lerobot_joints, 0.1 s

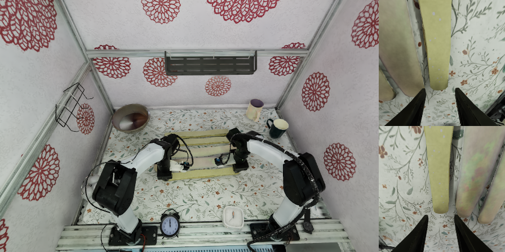R joints 23 101 71 -61 -1 -71, 286 -177 63, 1 0 -100, 100 8 1, 49. L joints -26 98 65 -59 0 59, 254 177 54, -3 2 -100, -100 -6 3, 50. Camera -119 70 892, 63 -2 -77, -3 -100 0
{"right_j1.pos": 23.2, "right_j2.pos": 101.2, "right_j3.pos": 70.9, "right_j4.pos": -61.2, "right_j5.pos": -0.8, "right_j6.pos": -71.0, "right_grip.pos": 52, "left_j1.pos": -26.0, "left_j2.pos": 97.9, "left_j3.pos": 64.7, "left_j4.pos": -59.2, "left_j5.pos": -0.2, "left_j6.pos": 59.2, "left_grip.pos": 53}

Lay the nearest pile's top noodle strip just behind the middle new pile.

{"right_j1.pos": 22.8, "right_j2.pos": 101.9, "right_j3.pos": 70.8, "right_j4.pos": -61.6, "right_j5.pos": -0.9, "right_j6.pos": -71.1, "right_grip.pos": 53, "left_j1.pos": -25.9, "left_j2.pos": 97.1, "left_j3.pos": 64.6, "left_j4.pos": -59.0, "left_j5.pos": -0.2, "left_j6.pos": 59.1, "left_grip.pos": 54}
